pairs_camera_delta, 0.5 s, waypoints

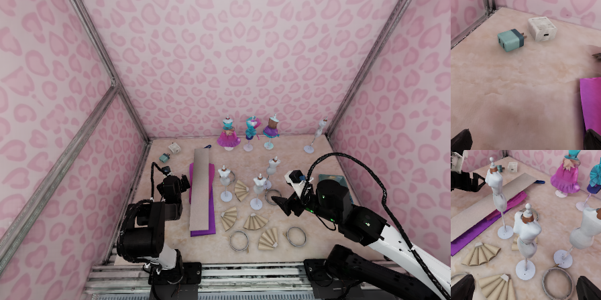R 207 147 679, -61 -19 77, 72 -54 43, 85. L -257 149 933, -27 -34 90, 93 -34 15, 93. Camera 878, -2 -64 -77

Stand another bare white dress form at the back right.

R: position x=-63 y=-4 z=+101 rotation rx=-0.4 ry=+0.4 rz=-0.5 grip=+1 | L: position x=+0 y=+0 z=+0
